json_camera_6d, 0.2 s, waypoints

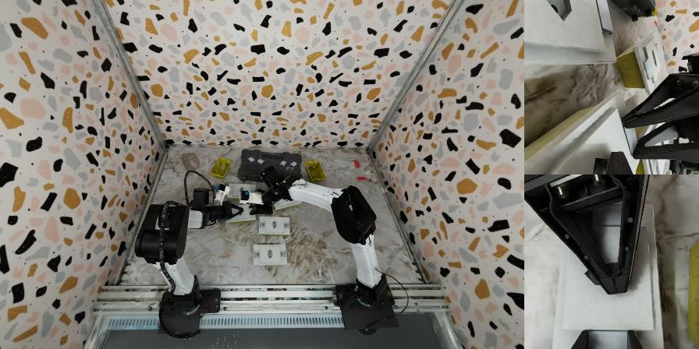R -43 151 918, -66 51 55, -10 -79 61, 26. L -91 150 916, 84 -1 54, 50 -36 -79, 0. Camera 882, 3 -61 -79
{"right": {"position": [-0.043, 0.151, 0.918], "rotation": [-0.745, -0.344, -0.571, -0.105, -0.786, 0.610], "gripper": 0.026}, "left": {"position": [-0.091, 0.150, 0.916], "rotation": [-0.202, -0.933, 0.299, 0.497, -0.360, -0.790], "gripper": 0.000}}

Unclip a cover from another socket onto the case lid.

{"right": {"position": [-0.052, 0.128, 0.898], "rotation": [-0.699, -0.342, -0.628, -0.112, -0.814, 0.569], "gripper": 0.020}, "left": {"position": [-0.098, 0.177, 0.926], "rotation": [-0.209, -0.917, 0.339, 0.522, -0.398, -0.754], "gripper": 0.000}}
